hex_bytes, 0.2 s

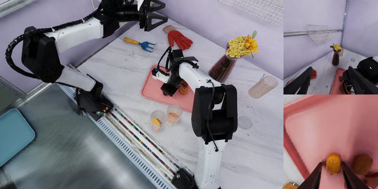R 121 696 389, -16 98 10, 60 1 80, 48. L 72 371 544, 100 1 2, 2 -2 -100, 83. Camera 716, -2 88 47, 100 2 0

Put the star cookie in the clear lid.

8347FF6C680C7F98137B28008008008008008001A0
